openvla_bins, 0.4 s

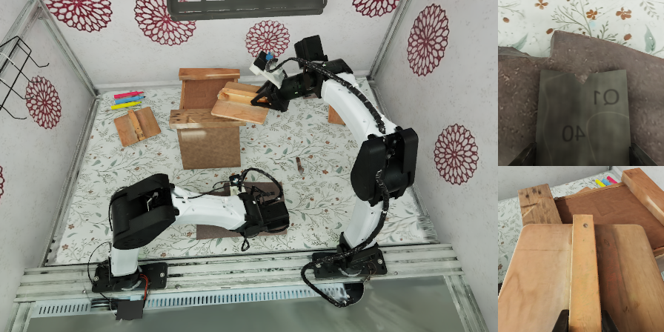R 23 -186 810, -81 12 57, 28 -77 57, 19. L -26 130 898, -15 -9 99, 96 -24 12, 64. Camera 861, -2 -53 -85

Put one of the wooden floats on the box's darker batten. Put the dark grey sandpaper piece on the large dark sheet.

116 137 138 127 115 109 0 128 128 128 128 128 128 157
